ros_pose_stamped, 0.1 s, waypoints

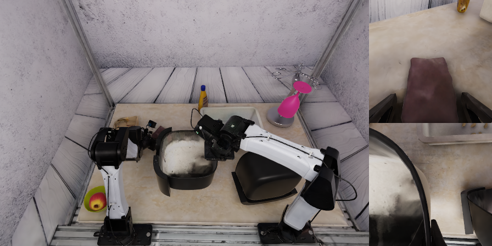R 234 -48 208, 31 5 -95, -3 -100 -6, 4. L 480 225 14, 74 -46 -49, -53 -85 0, 85. Camera -176 53 880, 65 2 -76, 0 -100 -3
right_pose: {position: {x: 0.2342, y: -0.0480, z: 0.2085}, orientation: {x: -0.987, y: 0.019, z: -0.155, w: 0.030}}
right_gripper: {position: 0.0036}
left_pose: {position: {x: 0.4795, y: 0.2249, z: 0.0143}, orientation: {x: 0.830, y: -0.239, z: 0.485, w: 0.138}}
left_gripper: {position: 0.0846}

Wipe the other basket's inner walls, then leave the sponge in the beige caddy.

right_pose: {position: {x: 0.2393, y: -0.0449, z: 0.1995}, orientation: {x: -0.987, y: 0.019, z: -0.155, w: 0.030}}
right_gripper: {position: 0.0000}
left_pose: {position: {x: 0.4797, y: 0.2245, z: 0.0148}, orientation: {x: 0.829, y: -0.233, z: 0.489, w: 0.139}}
left_gripper: {position: 0.0451}
